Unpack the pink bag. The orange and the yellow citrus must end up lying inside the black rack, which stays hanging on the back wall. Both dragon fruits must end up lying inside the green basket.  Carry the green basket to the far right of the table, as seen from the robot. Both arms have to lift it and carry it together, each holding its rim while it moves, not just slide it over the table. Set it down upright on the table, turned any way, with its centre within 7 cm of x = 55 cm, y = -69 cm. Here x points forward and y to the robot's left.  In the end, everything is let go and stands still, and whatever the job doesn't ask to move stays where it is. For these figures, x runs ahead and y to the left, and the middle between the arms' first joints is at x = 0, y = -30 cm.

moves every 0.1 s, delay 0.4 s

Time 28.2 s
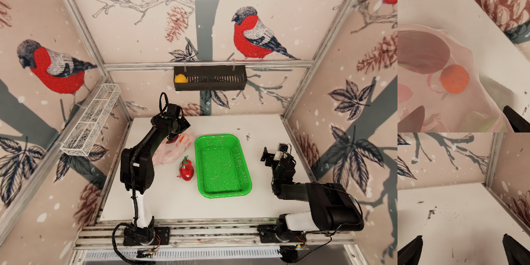C550 R601681369522518596598498478095 L471677400512585552578459548094

L502504492496501500500
L501502495
L500501497
hold
hold
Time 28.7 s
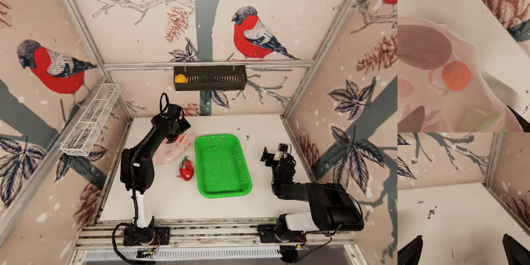C550 R601681369522518596598498478095 L471678398512586549577461549094

hold
L502509505499502502500
L503519508497504504500
L505535514495506505500
L506550516492507506500
L505555517491506506500
L505553517492505505500
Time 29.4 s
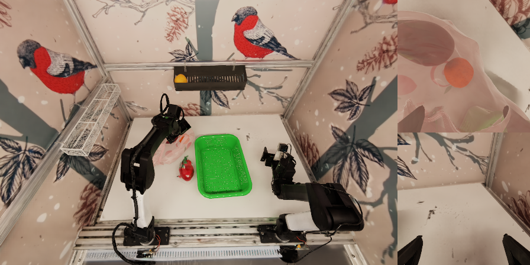C550 R601681369522518596598498478095 L471679397512587547578462550094

L504543514494503503500
L503535512496503502500
L502526510497501501500
L502521510498499501500
L501514507
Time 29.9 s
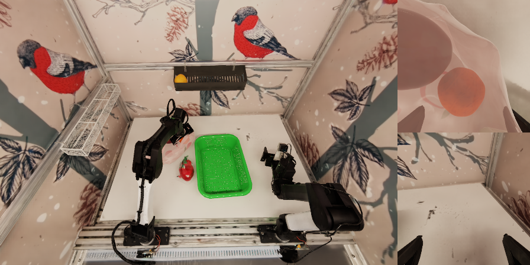C550 R601681369522518596598498478095 L474698404510592537582471550094

L500509503
L499506500
L499504500
L499504500
L499504500
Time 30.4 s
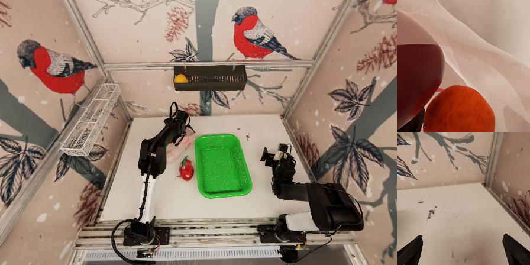C550 R601681369522518596598498478095 L475706407509593534582473550094

L499505499
L499504498
L499502499
hold
hold
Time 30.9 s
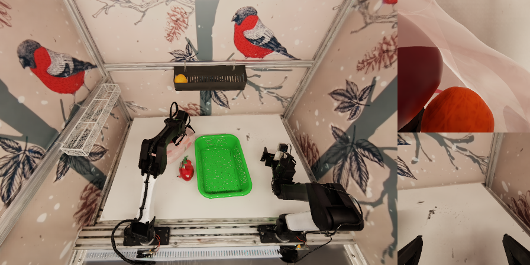C550 R601681369522518596598498478095 L475706408509593534582473551094

L499500500501500500495
L499500500501500500495
L499499500501500500490
L499499500501500500490
L499500499500500500490
L499500498499500500490
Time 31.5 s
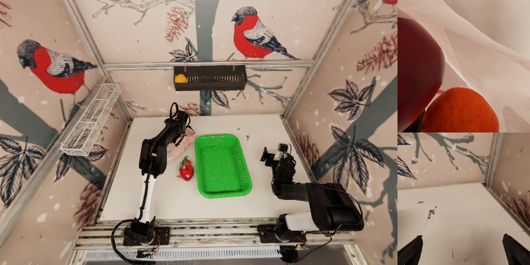C550 R601681369522518596598498478095 L475707407509594533582474551091

L498500497499500500490
L498500497499500500490
L499500497499500500490
L499499497499500500490
L499499497499500501490
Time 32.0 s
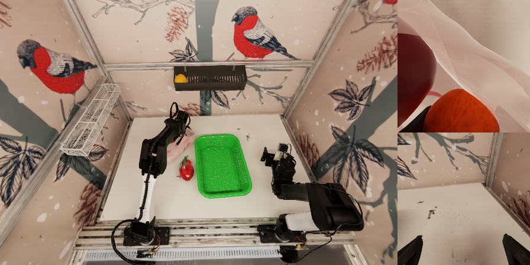C550 R601681369522518596598498478095 L475707408510593535582473550074

L499499497499500501495
L499499497499500501495
L498499498499500500495
L499499499500500500505
L499499499
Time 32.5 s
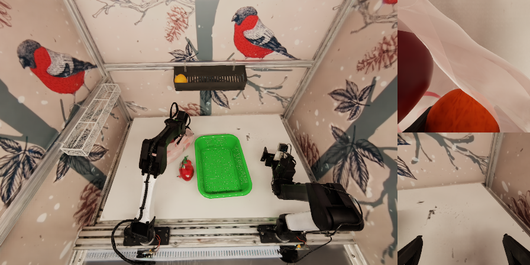C550 R601681369522518596598498478095 L476707408510593535582473550069

hold
hold
hold
L500495500
L500490499
L500488499502500500500
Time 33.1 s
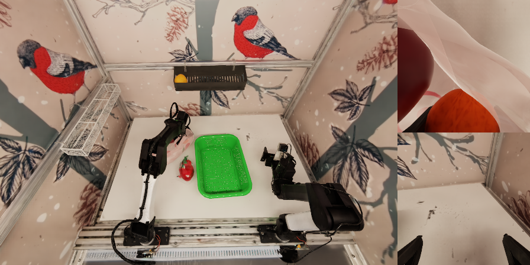C550 R601681369522518596598498478095 L475707408510593535582473550069

L500485500
L500487502503500499500
L501487506504500499500
L502487509505500499500
L503487509505500499500
L502487509505500499500
L501487509505500499500
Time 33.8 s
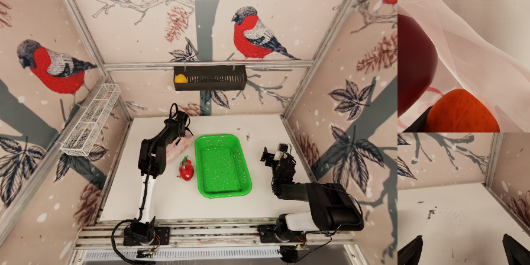C550 R601681369522518596598498478095 L475707405509595531582475551069

L502487509505500499500
L502487508505500499500
L502488508505500499500
L502490508505500499500
L502494507504500499500
L502498505
L501500503
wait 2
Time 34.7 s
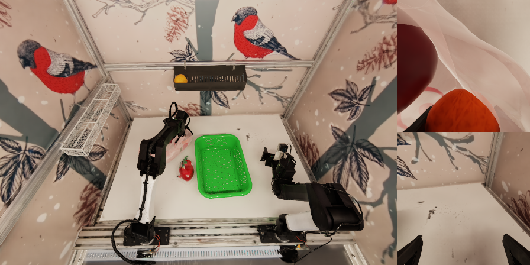C550 R601681369522519596598498478095 L475704406509594534582474551069

hold
hold
hold
hold
L500502499
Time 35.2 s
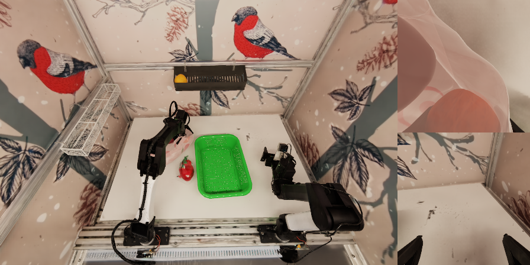C550 R601681369522519596598498478095 L475704407509593536582472550069

L500502499
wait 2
L499487497502500499500
L499472496504500498500
L499446496511503498500
L500426497518506499500
L501418497524512502500
L502418500529515505500
L504424502532518510500
L506429505534519513500
L508428508536519516500
L508424509538518517500
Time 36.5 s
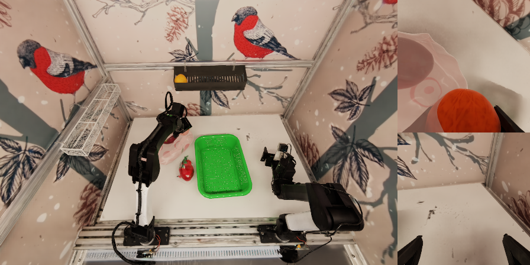C550 R601681369522519596598498478095 L475679406514584553584462539069

L508419509541516518500
L508415508542514518500
L509412508543512519500
L509410507544510520500
L510410506544507520500
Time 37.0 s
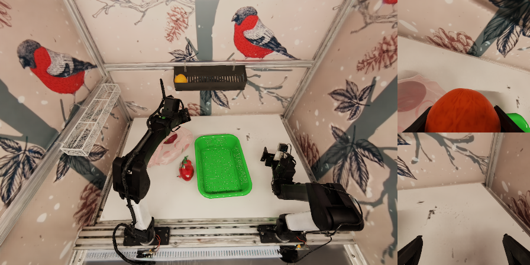C550 R601681369522519596598498478095 L476649405518559579594465504069

L509410505545504520500
L512422519540501517500
L514431533536499514500
L517454551528499508500
L519486562518499505500
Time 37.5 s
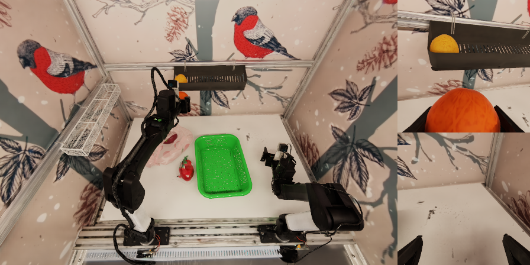C550 R601681369522519596598498478095 L479619407523521595597491479069

L519511565511499502500
L518519564509499501500
L514516550508499500500
L510511537508500499500
L506510525507500499500
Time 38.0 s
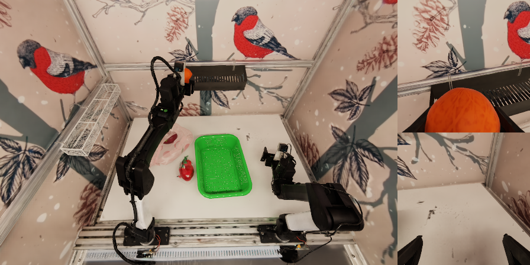C550 R601681369522519596598498478095 L484598422522489597597511479069

L504511520505500500500
L505517517502501500500
L507523516499503499500
L506522513499503500500
L505519511
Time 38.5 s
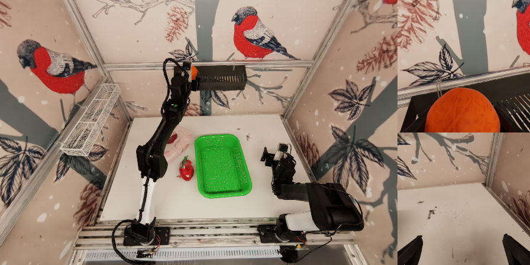C550 R601681369522519596598498478095 L490604438522483596597511480069

L504515509
L504514508
L503514508
L503514508
L503513508
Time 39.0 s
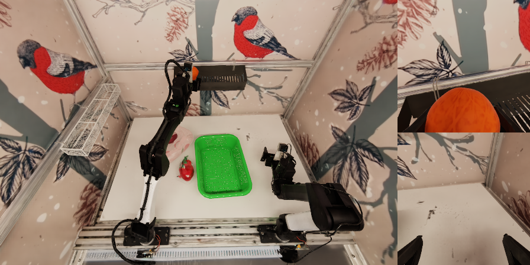C550 R601681369522519596598498478095 L491606440522483596597511480069

L502510506
L501504503
hold
hold
hold
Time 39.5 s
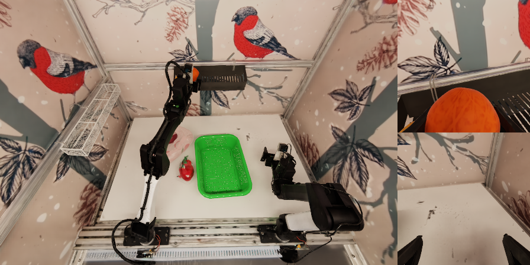C550 R601681369522519596598498478095 L491609442523483596597511478069

L500499500500500499515
L500499500500500499515
L500499500500500500510
hold
R496501499498498502477 L498498492498500501500
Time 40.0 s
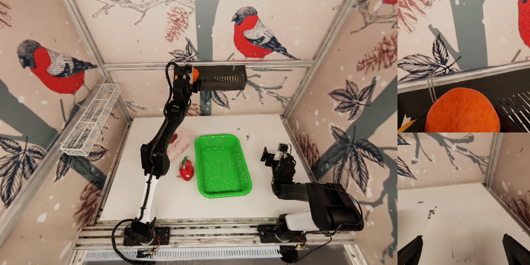C550 R601681369522519596598498478095 L491610442524483596597511478072

R492503498496496504477 L496497484496500501500
R488499498494495507488 L492494466493500502511
R484495498494493509500 L487488450490500503511
R482492499493493510500 L481490436489500507506
R480493498491492510500 L477491429490499512500
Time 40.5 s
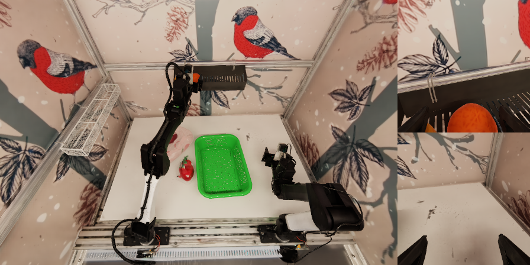C550 R601681369521519596598498479078 L491610442524483596597511477083

R478497497488492510500 L472511438487500521500
R479498495487492510500 L470533451484500530500
R478500494485492510500 L468558467479502536500
R479500493484492509500 L466578475474503539500
R478500493483492509500 L466585475472505540500
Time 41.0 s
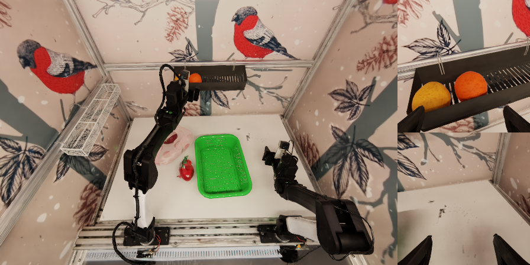C550 R597676368514525596599506484072 L485613424525500597596515475094

R479499492483493510500 L466582471472508540500
R479499491481493510500 L465575466472511538500
R479498490481494510500 L464569465472513536500
R480497489481494509500 L463570464471515534500
R480499488481495509500 L464576464469517532500
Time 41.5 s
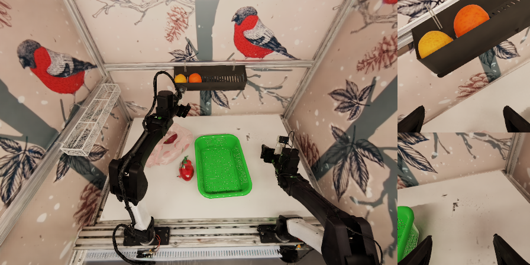C550 R591672368503538593599514491072 L473634414520534592583544466094

R483503488481496508500 L468577466468518528500
R484505489482496507500 L471578468467518525500
R489505492485497503500 L476562474472514519500
R493501495490498500500 L479542481480510514500
R495501496493498500500 L487520485488506509500
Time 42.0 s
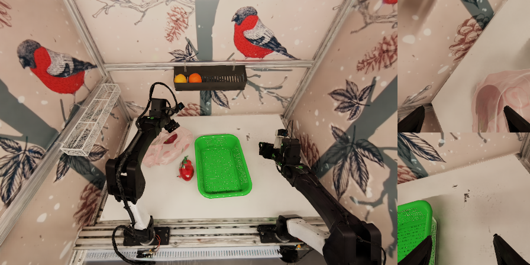C550 R585666367493552585597523493072 L458657406511566574556558441094

R496501496495498500500 L492509487492504506500
R497502497496499500500 L496505488494503504500
R497501498 L496504490495502503500
R497500498 L496506490495501503500
R497499499 L496506490495500503500
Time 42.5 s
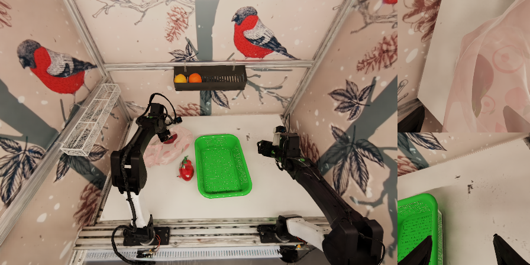C550 R582666366490562578597525492072 L450676401505584554538549421094

R497499499 L497505491495500502500
R498500499 L497503493497500502500
L498501496
hold
hold
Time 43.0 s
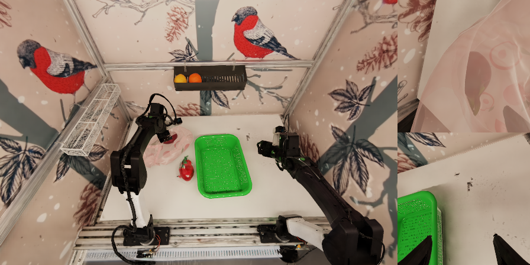C550 R582666365490564576597525492072 L450676400505585552535547419094

hold
hold
hold
L499510504498497498500
L499520507495495497500
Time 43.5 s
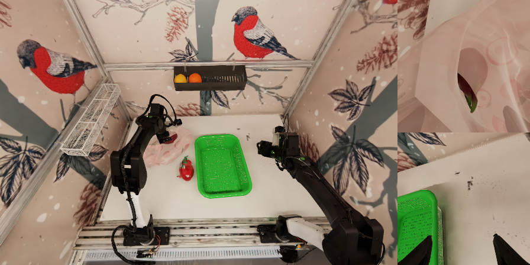C550 R582667365490564576597525492072 L449677398503587550534546418094

L498537513492493497500
L498550517489492497500
L499555517488494498500
L500552517490495498500
L500543514492496499500
L500535513494497499500
L501526512497499499500
L501521511498501500500
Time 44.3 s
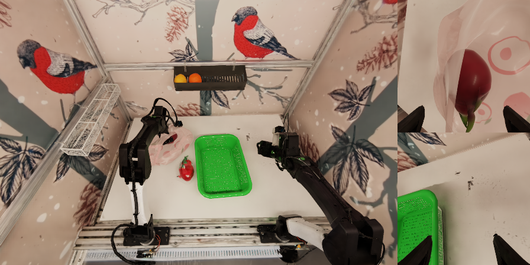C550 R582667365489564576597525493072 L448693404502591541539537416094

L501514507
L501508506
L500505502
L500504502
L500504501
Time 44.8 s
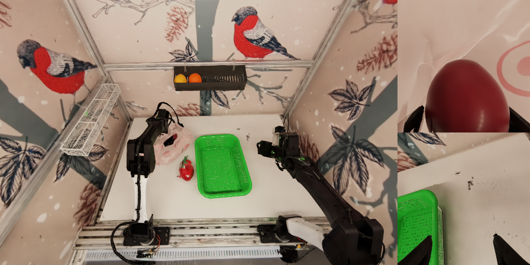C550 R582667365489564576597525492072 L448704409502594535540531414094

L501504501
L501504501
L501504501
L501503500
hold
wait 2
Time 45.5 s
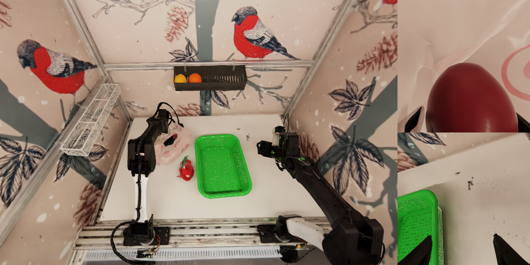C550 R582667365489564576597525492072 L448705410502594535540532414094

L501499500501500499495
L501499500501500499495
L501499500500500500490
L501500499500500500490
L500500498500500500490
L500500498500500500490
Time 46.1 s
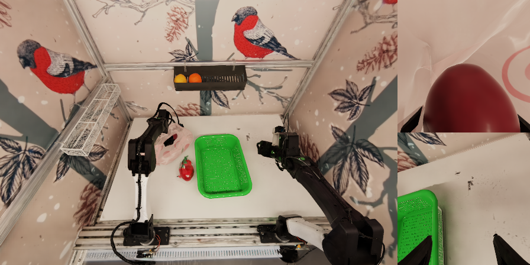C550 R582667365489564576597525492072 L448706410502594535540532414091

L500500498500500500490
L500499498499500500490
L500499498499500500490
L500499498500500500495
L500499498500500500495
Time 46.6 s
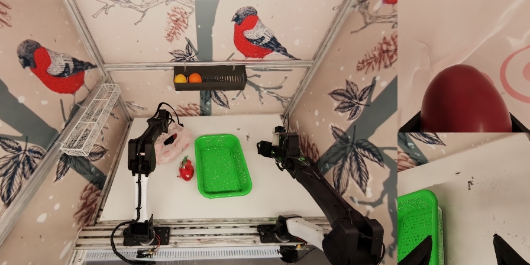C550 R582667365489564576597525492072 L448706410502593535540532414080

L500499498499500500495
L500499498499500500505
L500499498
L500498498
L500499498
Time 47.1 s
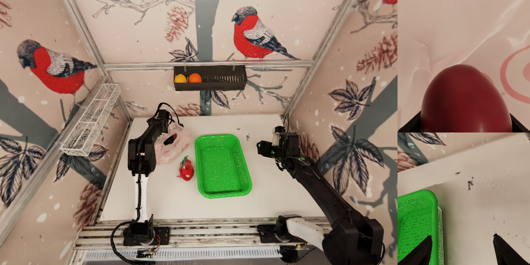C550 R582666365489564576597525492072 L448706410502593536540532414079

L500499498
L500499499
hold
L500498500
hold
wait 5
